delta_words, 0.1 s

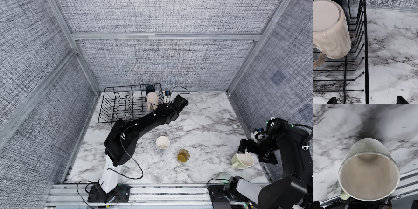R 464 647 206, -1 100 -1, 92 0 -40, 95. L 63 631 495, -8 66 75, 99 -1 11, 62. Camera 795, 0 77 64, 100 0 0

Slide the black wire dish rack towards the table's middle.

R right 0 tipaway 0 open 1 L left 4 down 5 near 4 ccw 1 tipleft 2 close 1
